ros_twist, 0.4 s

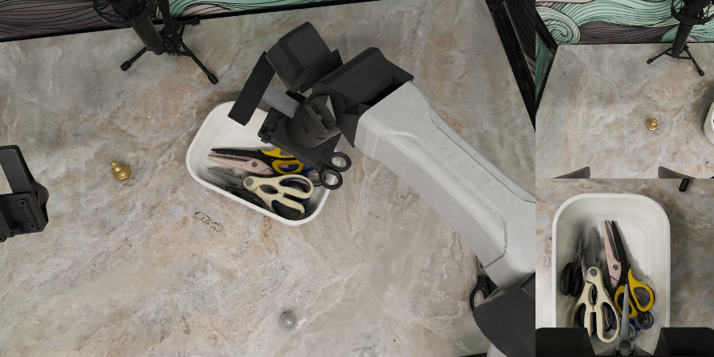R 379 -91 120, 21 26 -94, 83 -55 4, 16. L 336 302 215, 74 1 -67, 0 -100 -1, 74. Camera 139 6 735, 33 -5 -94, -14 -99 0

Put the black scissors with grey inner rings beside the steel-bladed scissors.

right_twist: {linear: {x: -0.105, y: -0.091, z: -0.006}, angular: {x: -0.03, y: -0.01, z: -0.57}}
right_gripper: {position: 0.000}
left_twist: {linear: {x: 0.000, y: 0.000, z: 0.000}, angular: {x: 0.00, y: 0.00, z: 0.00}}
left_gripper: {position: 0.074}
